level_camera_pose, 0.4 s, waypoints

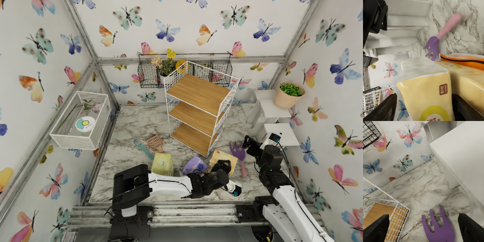R 374 682 418, 10 32 94, 88 41 -24, 89. L 206 726 298, 63 44 64, -30 90 -32, 67. Camera 878, -1 77 63, 100 1 0
R593671354510532594588541476089 L552681324563544564470590468067

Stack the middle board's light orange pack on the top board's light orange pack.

L544679319552564557455577455081
